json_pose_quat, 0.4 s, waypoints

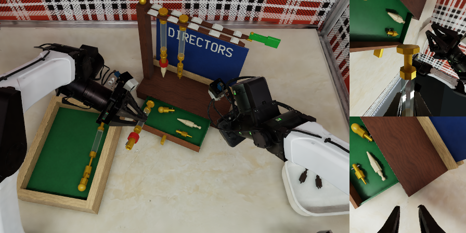R 334 -164 91, 52 16 -84, 54 -82 17, 24. L 323 58 125, -32 -85 -42, 15 -49 86, 14. Camera -6 0 755, 47 -4 -88, -2 -100 3
{"right": {"position": [0.334, -0.164, 0.091], "rotation": [0.002, 0.912, 0.296, 0.283], "gripper": 0.024}, "left": {"position": [0.323, 0.058, 0.125], "rotation": [0.506, 0.844, -0.018, -0.178], "gripper": 0.014}}

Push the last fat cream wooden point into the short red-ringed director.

{"right": {"position": [0.343, -0.116, 0.085], "rotation": [-0.042, 0.860, 0.469, 0.199], "gripper": 0.023}, "left": {"rotation": [0.506, 0.844, -0.019, -0.178], "gripper": 0.000}}
